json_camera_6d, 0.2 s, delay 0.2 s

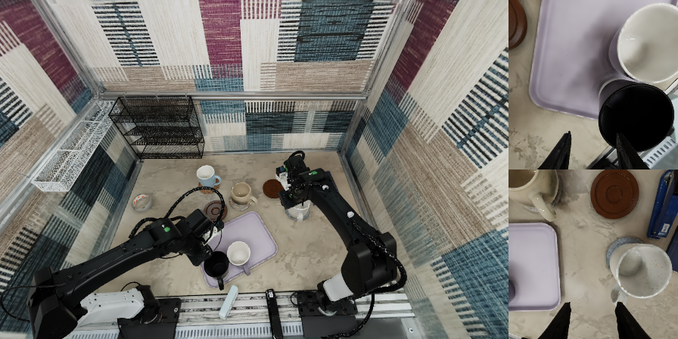R 130 120 826, -14 37 92, 90 -35 27, 43. L -174 287 753, 21 50 84, 68 54 -49, 43. Camera 901, -1 -63 -78
{"right": {"position": [0.130, 0.120, 0.826], "rotation": [-0.423, -0.860, 0.284, 0.896, -0.350, 0.274], "gripper": 0.043}, "left": {"position": [-0.174, 0.287, 0.753], "rotation": [0.702, -0.676, 0.224, 0.680, 0.543, -0.493], "gripper": 0.043}}

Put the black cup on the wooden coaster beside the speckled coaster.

{"right": {"position": [0.128, 0.141, 0.830], "rotation": [-0.379, -0.851, 0.363, 0.921, -0.312, 0.233], "gripper": 0.044}, "left": {"position": [-0.172, 0.288, 0.748], "rotation": [0.706, -0.677, 0.209, 0.667, 0.536, -0.517], "gripper": 0.044}}
